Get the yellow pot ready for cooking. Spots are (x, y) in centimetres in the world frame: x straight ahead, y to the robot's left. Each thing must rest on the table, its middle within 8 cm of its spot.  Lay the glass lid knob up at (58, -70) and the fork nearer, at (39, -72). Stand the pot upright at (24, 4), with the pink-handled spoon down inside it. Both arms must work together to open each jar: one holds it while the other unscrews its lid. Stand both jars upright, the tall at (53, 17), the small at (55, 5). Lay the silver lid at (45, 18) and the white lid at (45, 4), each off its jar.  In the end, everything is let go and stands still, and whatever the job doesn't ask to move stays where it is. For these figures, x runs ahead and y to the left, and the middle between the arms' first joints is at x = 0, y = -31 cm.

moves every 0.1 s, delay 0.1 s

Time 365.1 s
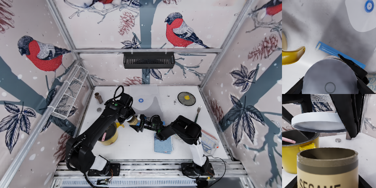C549 R481695349404502526526501596070 L476681350514594530579471554074

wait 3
L499500507502503501490
L497500515504506502490
L489502534507514506490
L482504550510521509490
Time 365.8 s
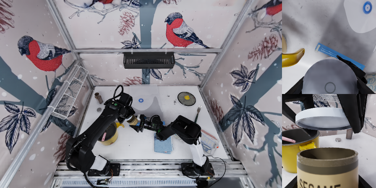C549 R481695349404502526526501596070 L475681351514594531579470554074

L471512563513529514490
L464517568515536516490
L457524564516541518490
L453529560517543519490
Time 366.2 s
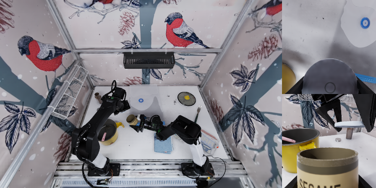C549 R481695349404502526526501596070 L462686370509592538592477533074

L450535550516542519490
L449544542514541519490
L455553527510534515490
L462556518508527511490
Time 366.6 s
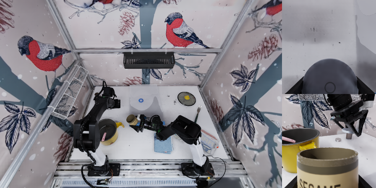C549 R481695349404502526526501596070 L442697384506588546600493501074

L477553508505519506490
L488548505504514502490
L498538504504510500490
L503532503503508499490
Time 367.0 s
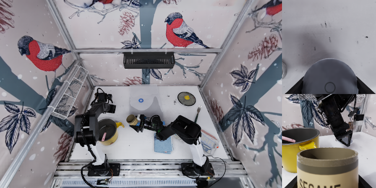C549 R481696349404502526526502596070 L432713385505589546599501487074

L506524502502506498490
L506520501501505498490
L506514499501504498490
L506512498500504498490
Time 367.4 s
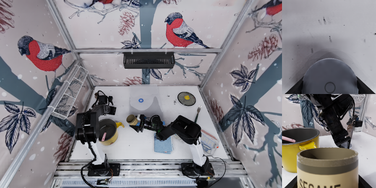C549 R481696349404502526526502596070 L432720386506588548599502484074

L506510497500504498490
L506510497499504497490
L506510496499504497490
L506510495499504497490
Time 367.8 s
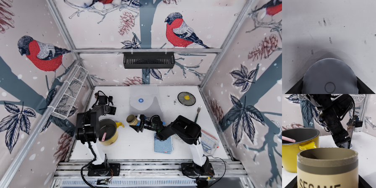C549 R481696349404502526526502596070 L432720386507587549599502483074

L505509495498503498490
L503506497
hold
hold
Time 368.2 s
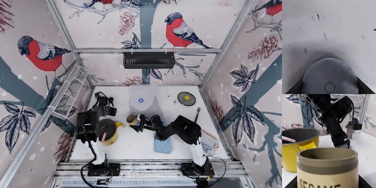C549 R481696349404502526526502596070 L433723385510588547598500480074

hold
hold
hold
L499499501500499500518
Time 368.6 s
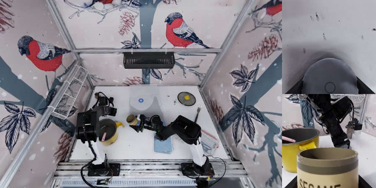C549 R481696349404502526526502596070 L433723385510588547598499480074

L499499501500499500518
L499499501501499500517
hold
hold
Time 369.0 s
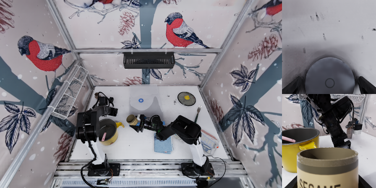C549 R481696349404502526526502596070 L433723385510588547598499480091

hold
L500501498499500500500
L500501496
L500496492497500500500
L500491488495499500500
L505473485495500500500
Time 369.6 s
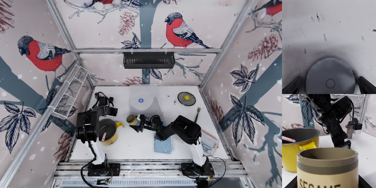C549 R481696349404502526526502596070 L433723385510587548598500480091

L509453483496499500500
L526433485497501499500
L540421487498502497500
L554424476494508491500
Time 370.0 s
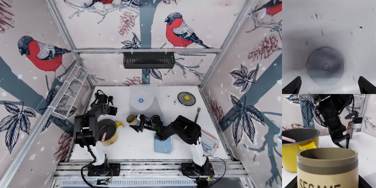C549 R481696349404502526526502596070 L434715381511590543598498481091

L557434460488513486500
L555446445482518481500
L555450437480523478500
L554455436482526479500
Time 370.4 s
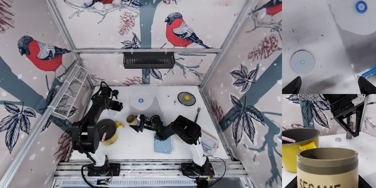C549 R481696349404502526526502596070 L452691376527589537594484468091

L555457438486528480500
L553468438491523484500
L548478438495517488500
L542495446497511492500
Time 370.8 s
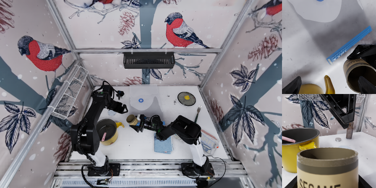C549 R481696349404502526526502596070 L466682362548586518580465452091

L536508458498506495500
L529517477498502496500
L524520490498500497500
L517513497
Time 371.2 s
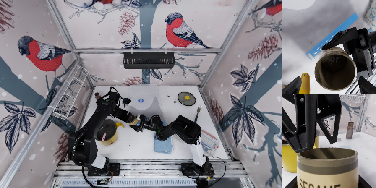C549 R481696349404502526526502596070 L476686349552585510575460447091

L514508499
L509503499
L507500498
L505498497
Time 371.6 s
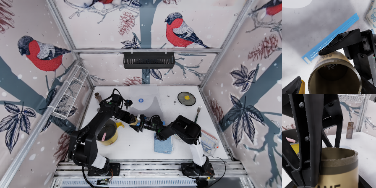C549 R481696349404502526526502596070 L479690349553584511575459448091

L504498495
L504498494
L504499494
L503498494
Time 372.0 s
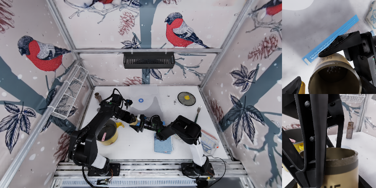C549 R481696349404502526526502596070 L480690350553584512575459448091

L502498496
L501497497
L500497497
L500497498
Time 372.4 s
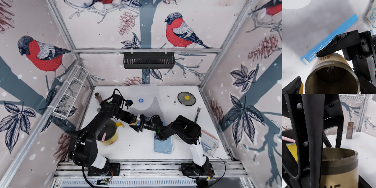C549 R481696349404502526526502596070 L481690349554584511575459448091

L500499498
hold
hold
hold
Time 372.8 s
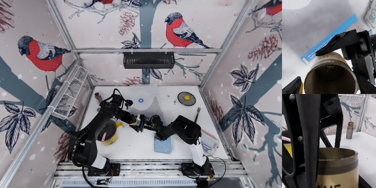C549 R481696349404502526526502596070 L480689349554584511575459448091

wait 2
L500500500499500500460
L500500500499500500460
L500500500499500500460
L500500500499500500460
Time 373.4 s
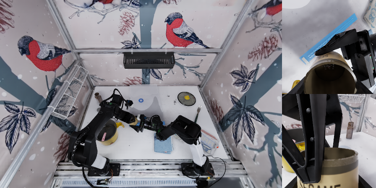C549 R481696349404502526526502596070 L480689348554584511575459448070

L500500500499500500460
L500500500499500500460
hold
hold
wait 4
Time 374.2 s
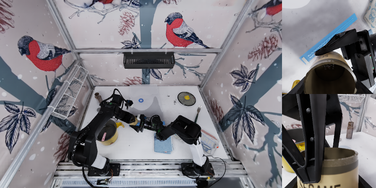C549 R481696349404502526526502596070 L480689348554584511575459448070

hold
hold
R500499499501499500522
R500498499501499501522
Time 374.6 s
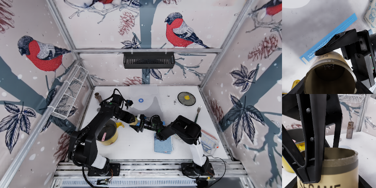C549 R481696349404502526526502596070 L481689348554584510575459448070

R507496496502499501520
R514496493502498502500 L501499503
R535505489499500498500 L501499504
R553515487496501495500 L501499504
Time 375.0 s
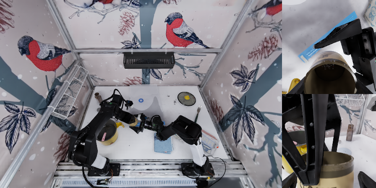C549 R482694348403500526526501597090 L480689347554584508575457449070

R571518486491508489500 L500499504
R579515486489513485500 L499500504
R578503484488517483500 L495499509501498503490
R574499486488520481500 L492500514500496505490
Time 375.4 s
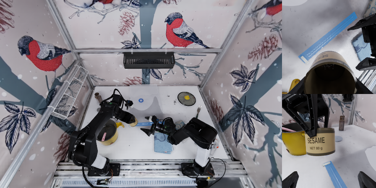C549 R505694345407509535535504593091 L481689348554584509575458448070

R567503490487522481500 L483498531500490509490
R564513492485522479500 L473498544499485513490
R555525494484520480500 L460501559498478517490
R548531496483518481500 L451505566498474519490
